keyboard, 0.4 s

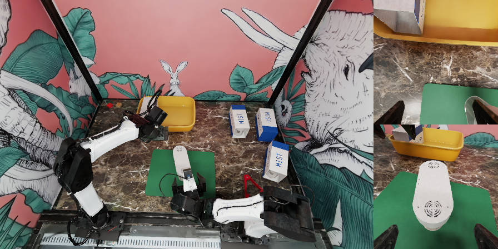R -1 771 287, -19 41 89, 98 -1 21, 95. L -155 742 493, 2 90 44, 100 -5 5, 91. Camera 878, 0 80 60, 100 0 0

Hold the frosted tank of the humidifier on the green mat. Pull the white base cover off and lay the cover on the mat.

L> d34 s30 k6 q2 l1 x1
